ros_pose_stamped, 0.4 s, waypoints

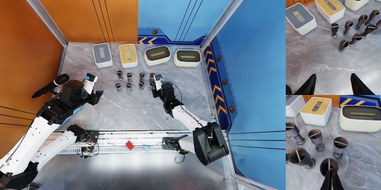R 363 -123 109, 75 38 -54, 47 -88 2, 4. L 242 206 215, 66 -24 -71, -34 -94 1, 60. Camera 15 -35 849, 34 -2 -94, 9 -99 5
right_pose: {position: {x: 0.3631, y: -0.1234, z: 0.1091}, orientation: {x: -0.850, y: -0.216, z: -0.469, w: 0.107}}
right_gripper: {position: 0.0040}
left_pose: {position: {x: 0.2423, y: 0.2061, z: 0.2154}, orientation: {x: 0.910, y: -0.157, z: 0.376, w: 0.068}}
left_gripper: {position: 0.0596}

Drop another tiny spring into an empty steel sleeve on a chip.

right_pose: {position: {x: 0.3761, y: -0.1183, z: 0.1266}, orientation: {x: -0.825, y: -0.204, z: -0.512, w: 0.123}}
right_gripper: {position: 0.0000}
left_pose: {position: {x: 0.2422, y: 0.2062, z: 0.2154}, orientation: {x: 0.911, y: -0.157, z: 0.376, w: 0.068}}
left_gripper: {position: 0.0603}
